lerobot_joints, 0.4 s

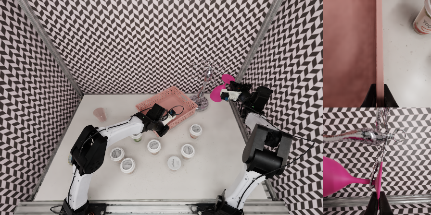R joints -24 112 78 35 -42 -87, 552 -430 274, 95 30 0, 2 -4 100, 4. L joints -42 124 95 -26 6 11, 399 -72 67, 35 -46 -82, -81 -59 -2, 8. Camera -44 -55 793, 64 1 -77, 0 -100 -1
{"right_j1.pos": -24.5, "right_j2.pos": 112.1, "right_j3.pos": 78.1, "right_j4.pos": 34.6, "right_j5.pos": -42.2, "right_j6.pos": -87.0, "right_grip.pos": 5, "left_j1.pos": -41.8, "left_j2.pos": 124.5, "left_j3.pos": 95.3, "left_j4.pos": -26.4, "left_j5.pos": 6.3, "left_j6.pos": 11.4, "left_grip.pos": 9}

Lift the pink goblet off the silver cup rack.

{"right_j1.pos": -24.5, "right_j2.pos": 114.4, "right_j3.pos": 88.7, "right_j4.pos": 22.4, "right_j5.pos": -42.6, "right_j6.pos": -88.9, "right_grip.pos": 0, "left_j1.pos": -39.3, "left_j2.pos": 119.7, "left_j3.pos": 87.8, "left_j4.pos": -24.6, "left_j5.pos": 7.9, "left_j6.pos": 13.3, "left_grip.pos": 4}
